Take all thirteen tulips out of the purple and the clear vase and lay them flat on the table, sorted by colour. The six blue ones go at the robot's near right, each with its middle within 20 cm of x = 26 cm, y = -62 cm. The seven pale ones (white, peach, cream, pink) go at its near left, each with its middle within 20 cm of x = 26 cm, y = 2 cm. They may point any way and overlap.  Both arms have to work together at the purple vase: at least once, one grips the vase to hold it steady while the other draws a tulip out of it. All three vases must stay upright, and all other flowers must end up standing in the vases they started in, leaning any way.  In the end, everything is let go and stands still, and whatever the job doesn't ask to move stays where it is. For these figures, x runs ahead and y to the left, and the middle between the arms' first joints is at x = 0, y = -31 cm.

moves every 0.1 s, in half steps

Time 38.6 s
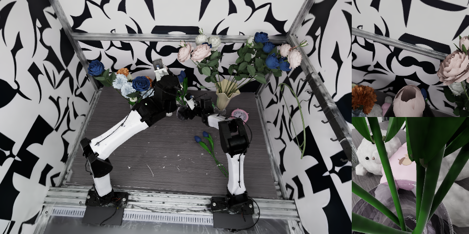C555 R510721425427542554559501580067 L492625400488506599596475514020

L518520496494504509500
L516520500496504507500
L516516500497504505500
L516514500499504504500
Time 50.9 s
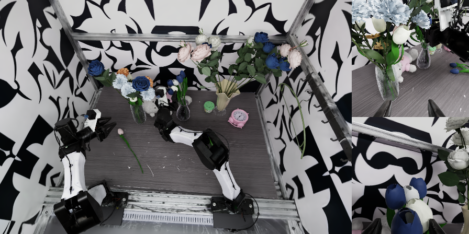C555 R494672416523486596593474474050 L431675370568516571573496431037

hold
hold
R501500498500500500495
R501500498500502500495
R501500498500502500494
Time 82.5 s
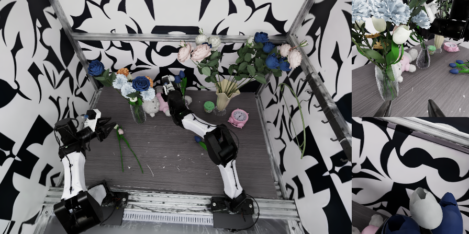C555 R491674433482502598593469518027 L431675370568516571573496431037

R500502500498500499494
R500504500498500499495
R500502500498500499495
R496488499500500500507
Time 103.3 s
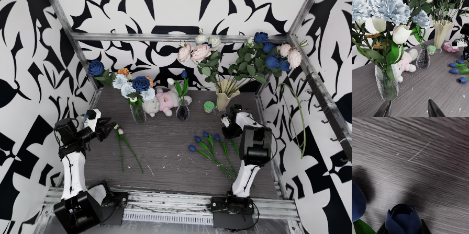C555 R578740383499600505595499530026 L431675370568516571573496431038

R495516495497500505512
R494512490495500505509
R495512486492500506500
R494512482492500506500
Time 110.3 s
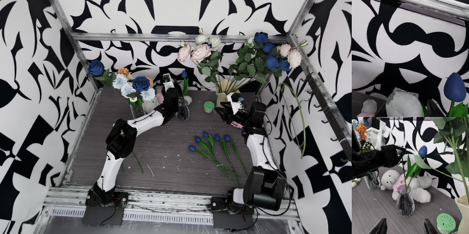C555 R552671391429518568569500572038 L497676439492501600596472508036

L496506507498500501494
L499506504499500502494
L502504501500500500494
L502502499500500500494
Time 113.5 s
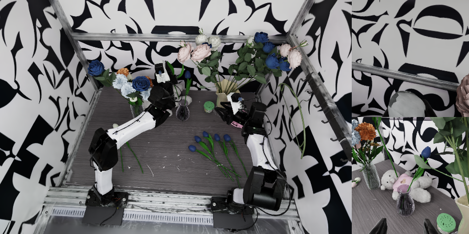C555 R552671391429518568569500572038 L488626415483467593597479511023

hold
L503508505
L505508505
L505508505
L505508505
L505508505
L505508503
L503508503
L503508505
L503508503
L513516497496500507490
L523524492492500514490
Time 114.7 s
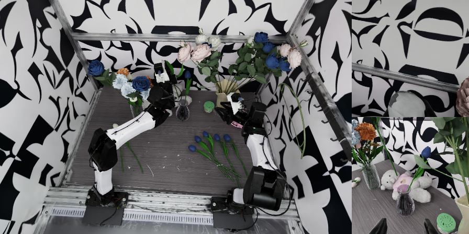C555 R552671391429518568569500572038 L488625414483466593597479511023

L543548476483502533490
L560568462475502547490
L554586446468506560490
L536584435465508563490
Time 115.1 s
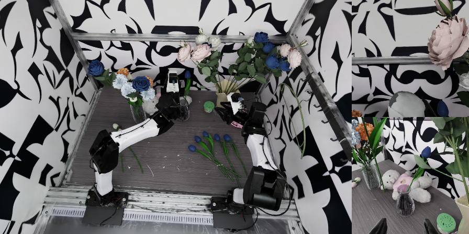C555 R552671391429518568569500572038 L499641409494478597600507507022

L493586424464514559490
L463588420463518552490
L434596421462520544490
L427600425460524535490
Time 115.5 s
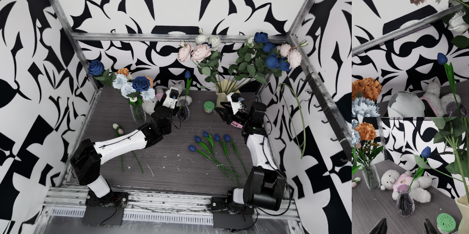C555 R552671391429518568569500572038 L493658396506499600593536495022

L416606432455522523490
L407610438453518514490
L390608448450508503490
L376610453447502496490
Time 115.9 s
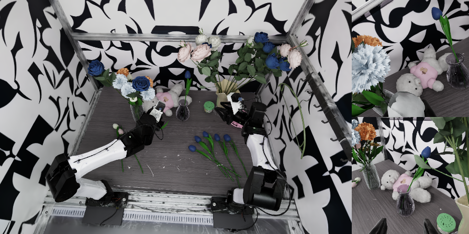C555 R552671391429518568569500572038 L477675386513524596588542478022

L368598465446490486490
L363590472446480477490
L361584486447468472490
L357584493449458468490
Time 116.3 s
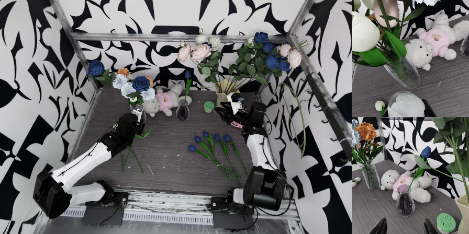C555 R552671391429518568569500572038 L456685384505544590593531480022

L358588504449450468490
L361590511449446466490
L371592520450448468490
L381588529452450469490
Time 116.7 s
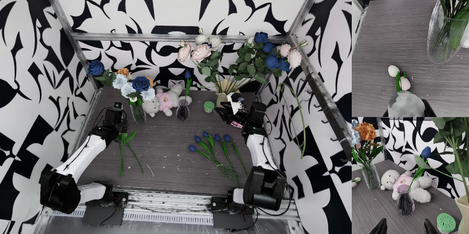C555 R552671391429518568569500572038 L427703386485571569599515507022

L391588529452456471490
L395590528451460473490
L397598521449468474490
L399604515449474474490
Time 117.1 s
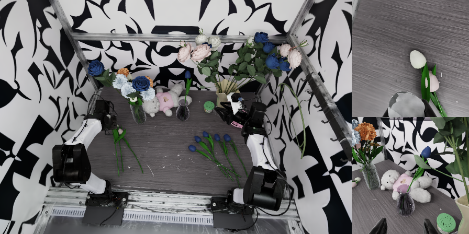C555 R552671391429518568569500572038 L407721391481589541596508527022

L430604506462484478490
L458602501475494483490
L486584496488500491490
L501572504499504496490
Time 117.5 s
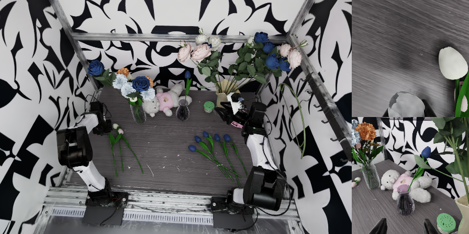C555 R552671391429518568569500572038 L399737390486596525594505532022

L498554506
L495536511
L494518515506500500516
L494508513504500499516
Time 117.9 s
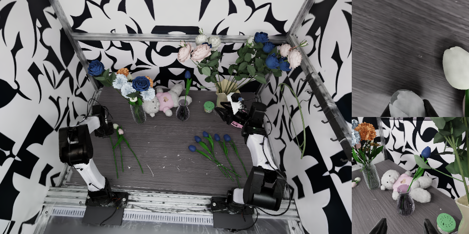C555 R552671391429518568569500572038 L400742390487596527595505531031

L497508505502500501512
L498508501
L496508501
L494508500
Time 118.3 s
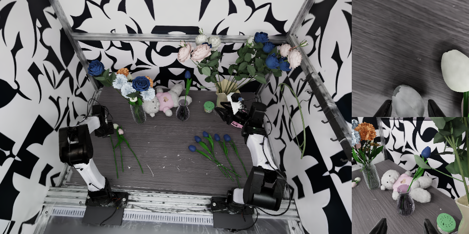C555 R552671391429518568569500572038 L400742391487595527595504531037

L496508499
L498506499
hold
hold
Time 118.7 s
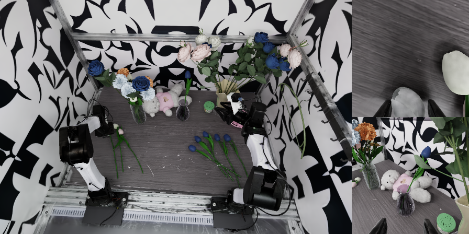C555 R552671391429518568569500572038 L400743391487595527595504531037

hold
hold
R485504517501506496500 L501482496
R470508534504512493500 L502462494
R438514571511528489500 L509426488506504493500
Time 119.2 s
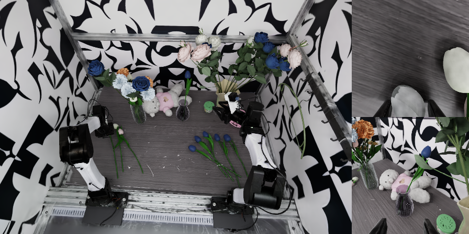C555 R550672392430519569570499572038 L400743390487596526595505531037

R420518601517544484500 L518388486516508488500
R413518620523562485507 L536356489535520476500
R424510631528576489507 L551348487550530466500
R447488631536588495508 L568364479556542461500
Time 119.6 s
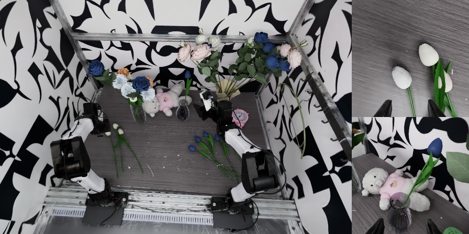C555 R527684407446524581581487558045 L403724388499591542597490523037

R462462629543592501505 L578384471556548459500
R478440616551596511500 L583388476561556464500
R485430606554596516500 L584380481570558469500
R494434585553594526500 L582370480577560475500
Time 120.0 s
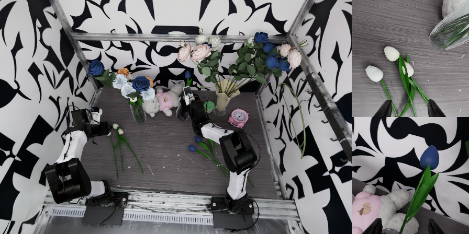C555 R514687425481510598595477521049 L413710382526574562595470497037

R499440568551592532500 L580366478580560480500
R511446544545578533500 L576364472584562487500
R520450526537564531500 L575364466584562493500
R529452508527544524500 L571368459585562500500
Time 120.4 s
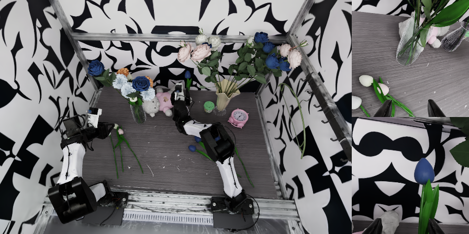C555 R510685434513492599598486486049 L422693377548546575588470462037

R529454499519528515500 L568370454585562506500
R523464498512516509500 L557390457575552507500
R513472499509510506500 L548408459562544508500
R508476500507506504500 L535436470542530505500
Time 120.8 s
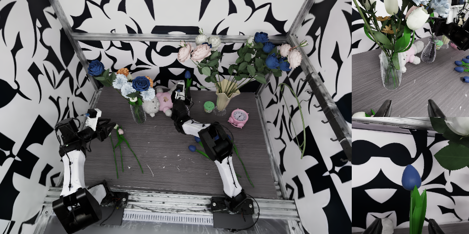C555 R513682434521488597597491478049 L429680372563523574577488438037

R506476502507504504500 L524456479528520505500
R502480501505502503500 L516470486518514503500
R501488502 L511478489514510502500
R499496502 L509478490512508501500
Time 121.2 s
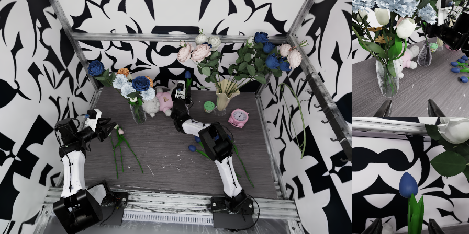C555 R513679434523486596597493476049 L430678371567519572574493433037

L508480492510506503500
L506484491508504502500
L505486495506502502500
L503490497
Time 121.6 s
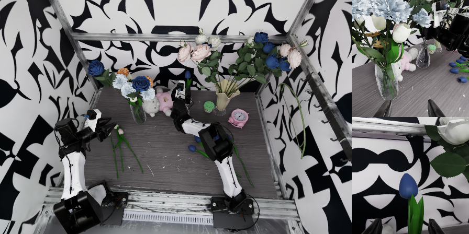C555 R513679434523486596597493476049 L431676370568517571573495432037

hold
hold
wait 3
R504502509
R507500520
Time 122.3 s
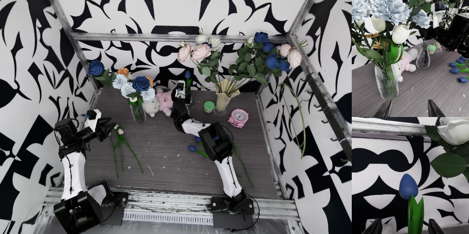C555 R513679434523485596597494476049 L431675370568517571573496431037

R514498541
R520500559
R518502567
R514506564
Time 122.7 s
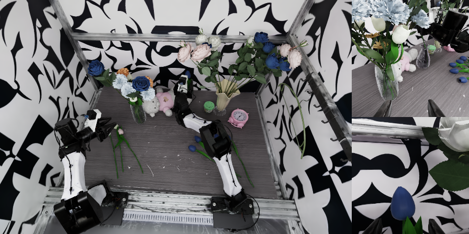C555 R517676442525484595596494473049 L431675370568517571573496431037

R508508558496496499500
R502508554496494499500
R499510543496494499500
R500512533494494498500
